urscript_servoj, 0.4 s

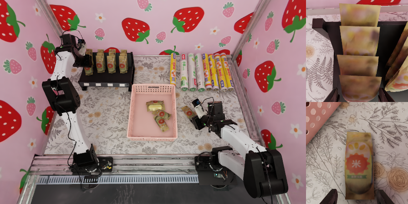R joints 9 58 18 -13 -14 -18, 238 -231 39, 54 32 -78, 50 -87 0, 53. L joints 11 128 121 -50 6 13, 553 399 148, 54 -1 -84, -5 -100 -2, 52. Camera -167 -3 889, 51 1 -86, -1 -100 -1
servoj([0.1520, 1.0149, 0.3105, -0.2328, -0.2364, -0.3179]) # right
rq_move(111) # right
servoj([0.1975, 2.2373, 2.1158, -0.8797, 0.1123, 0.2216]) # left
rq_move(114) # left

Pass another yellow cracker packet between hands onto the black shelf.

servoj([0.1660, 1.1073, 0.2981, -0.1194, -0.2272, -0.3043]) # right
